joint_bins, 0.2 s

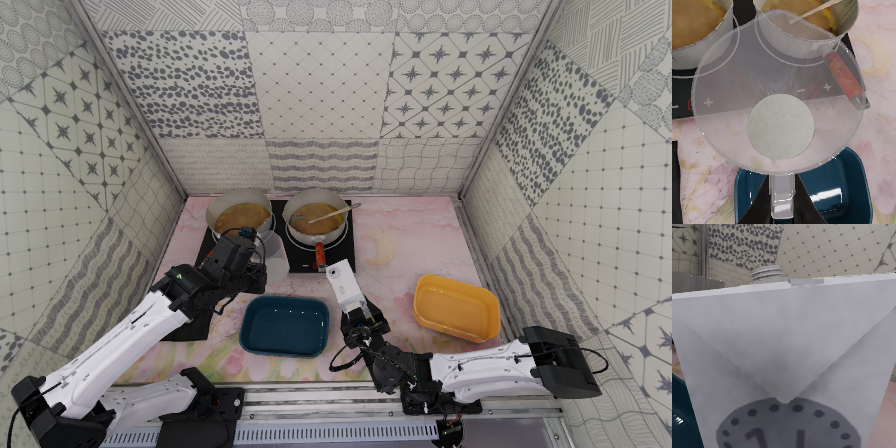R joints 87 57 16 40 68 -15, 172 -79 224, 95 31 -2, 31 -91 27, 50. L joints -37 63 64 -53 -12 -25, 251 156 233, 60 -22 -77, -19 -97 12, 13. Camera -127 -21 890, 63 -2 -78, -2 -100 1

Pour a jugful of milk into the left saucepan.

128 128 128 128 128 128 17 148 165 172 113 126 106 0
